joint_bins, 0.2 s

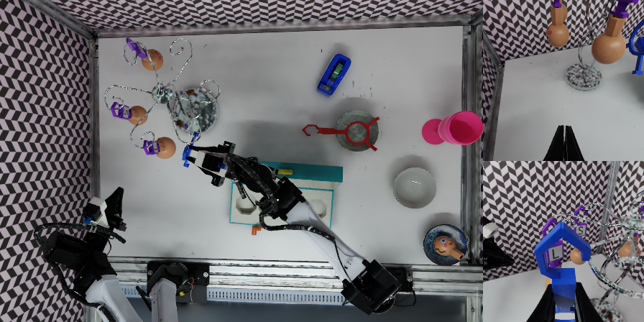R joints 45 117 93 24 -27 -1, 378 189 289, 31 95 -2, 95 -31 -1, 18. L joints 51 63 39 -23 63 44, 276 408 191, 88 -32 -35, -34 -94 0, 0. Camera 377 -4 1071, -2 10 -99, -1 -100 -10

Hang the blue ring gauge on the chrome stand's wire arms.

125 129 128 131 124 130 0 128 128 128 128 128 128 0
